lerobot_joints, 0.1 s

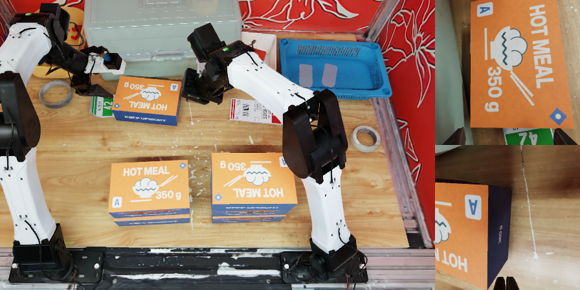R joints 34 125 107 -49 -13 41, 409 17 94, 21 40 -89, -3 -91 -41, 0. L joints 3 124 106 -66 37 102, 446 223 107, 11 -59 -80, -97 13 -22, 70. Camera -128 -16 852, 47 -4 -88, -1 -100 5
{"right_j1.pos": 33.9, "right_j2.pos": 125.0, "right_j3.pos": 107.1, "right_j4.pos": -48.6, "right_j5.pos": -12.8, "right_j6.pos": 41.0, "right_grip.pos": 0, "left_j1.pos": 2.8, "left_j2.pos": 124.2, "left_j3.pos": 106.1, "left_j4.pos": -65.7, "left_j5.pos": 36.6, "left_j6.pos": 102.3, "left_grip.pos": 77}

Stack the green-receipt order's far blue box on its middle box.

{"right_j1.pos": 34.3, "right_j2.pos": 126.9, "right_j3.pos": 110.2, "right_j4.pos": -48.0, "right_j5.pos": -9.6, "right_j6.pos": 39.4, "right_grip.pos": 0, "left_j1.pos": 4.5, "left_j2.pos": 125.8, "left_j3.pos": 106.6, "left_j4.pos": -68.1, "left_j5.pos": 35.5, "left_j6.pos": 102.7, "left_grip.pos": 77}
